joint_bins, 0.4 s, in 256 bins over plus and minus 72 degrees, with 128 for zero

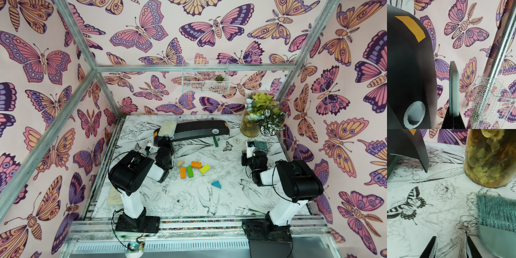R joints 7 103 26 51 1 -6, 406 -254 56, 89 10 -44, 16 -98 9, 33. L joints -23 104 29 75 -33 -99, 421 224 164, 99 17 -1, -2 16 99, 3. Camera -118 43 898, 63 3 -77, 5 -100 1

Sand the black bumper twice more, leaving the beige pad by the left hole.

137 154 154 131 129 124 86 117 135 140 123 118 133 0
